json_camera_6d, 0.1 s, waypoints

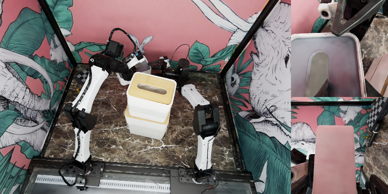R 24 -150 900, -98 -18 9, -2 53 85, 94. L -47 -129 862, 64 12 76, 40 79 -46, 46. Camera 988, 3 -51 -86
{"right": {"position": [0.024, -0.150, 0.900], "rotation": [0.199, -0.832, 0.518, -0.019, 0.525, 0.851], "gripper": 0.094}, "left": {"position": [-0.047, -0.129, 0.862], "rotation": [0.655, -0.600, -0.458, 0.402, 0.791, -0.461], "gripper": 0.046}}

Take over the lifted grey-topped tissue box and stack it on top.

{"right": {"position": [0.018, -0.153, 0.894], "rotation": [0.201, -0.843, 0.499, -0.022, 0.505, 0.863], "gripper": 0.094}, "left": {"position": [-0.047, -0.129, 0.862], "rotation": [0.658, -0.596, -0.461, 0.399, 0.795, -0.457], "gripper": 0.000}}
